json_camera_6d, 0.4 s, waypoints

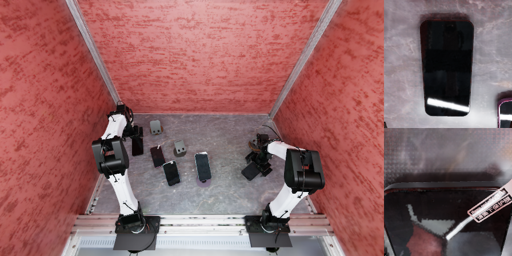R 377 242 924, -2 66 75, 59 62 -52, 95. L -356 62 941, -5 48 87, 97 -18 16, 94. Camera 877, 1 -64 -77
{"right": {"position": [0.377, 0.242, 0.924], "rotation": [0.810, -0.434, 0.395, 0.586, 0.617, -0.525], "gripper": 0.095}, "left": {"position": [-0.356, 0.062, 0.941], "rotation": [-0.229, -0.857, 0.461, 0.972, -0.176, 0.156], "gripper": 0.094}}

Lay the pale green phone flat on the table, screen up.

{"right": {"position": [0.259, 0.197, 0.840], "rotation": [0.502, -0.772, 0.389, 0.864, 0.436, -0.251], "gripper": 0.095}, "left": {"position": [-0.356, 0.062, 0.940], "rotation": [-0.229, -0.858, 0.461, 0.972, -0.176, 0.156], "gripper": 0.095}}
